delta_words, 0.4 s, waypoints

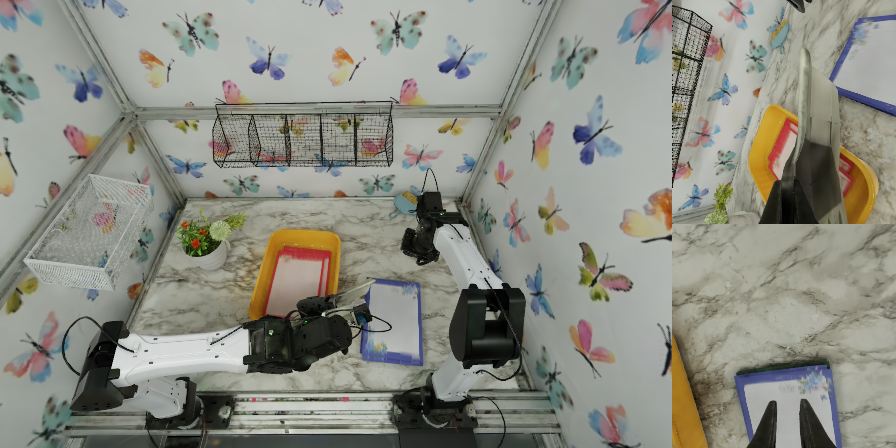R 221 741 500, -5 94 33, 94 16 -29, 19. L -18 656 307, 30 49 82, 31 76 -57, 9. Camera 901, -1 77 63, 100 1 0

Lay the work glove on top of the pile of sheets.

R right 120 down 4 near 5 tipnear 3 cw 2 tipright 3 open 1 L right 108 down 7 away 29 tipaway 16 cw 16 tipleft 4 close 9
